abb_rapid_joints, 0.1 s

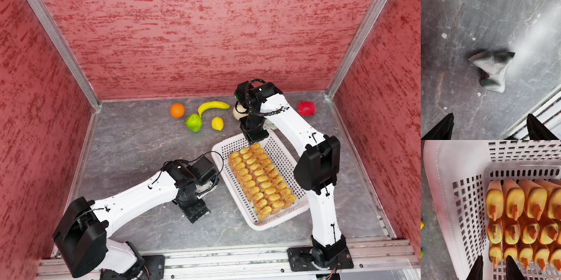R joints 26 126 125 -86 -1 95, 390 -114 141, 4 3 -100, -93 -36 -4, 20. L joints -49 85 61 -63 1 4, 164 108 92, 2 -4 -100, -81 -59 1, 73. Camera -107 44 890, 56 -1 -83, -5 -100 -2
T_ROB_R: MoveAbsJ [26.1,126.1,125.3,-86.5,-0.8,94.7], vmax, fine, tool0;
T_ROB_R: g_MoveTo 19.6;
T_ROB_L: MoveAbsJ [-49.4,85.0,60.9,-63.0,0.8,4.1], vmax, fine, tool0;
T_ROB_L: g_MoveTo 72.8;

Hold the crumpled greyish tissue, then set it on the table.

T_ROB_R: MoveAbsJ [26.5,127.8,125.8,-88.3,-0.6,95.5], vmax, fine, tool0;
T_ROB_R: g_MoveTo 19.3;
T_ROB_L: MoveAbsJ [-49.9,86.3,59.9,-63.7,0.3,3.6], vmax, fine, tool0;
T_ROB_L: g_MoveTo 72.0;
